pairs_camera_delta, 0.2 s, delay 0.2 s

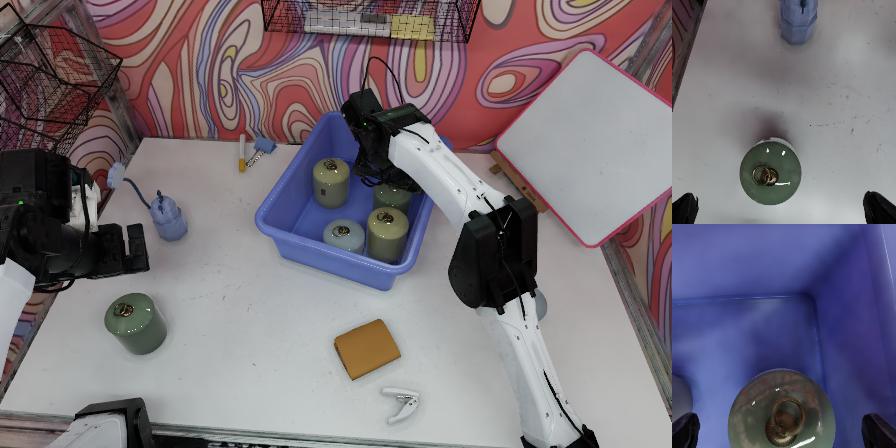R 120 -99 872, 28 12 95, 90 32 -30, 93. L -335 52 631, -10 17 98, 98 -15 13, 93. Camera 736, 0 -64 -77

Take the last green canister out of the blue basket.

R: position x=-3 y=+27 z=+28 rotation rx=-5.4 ry=-1.2 rz=+1.0 grip=+1 | L: position x=+0 y=+0 z=+0 rotation rx=+0.0 ry=+0.0 rz=+0.0 grip=+1
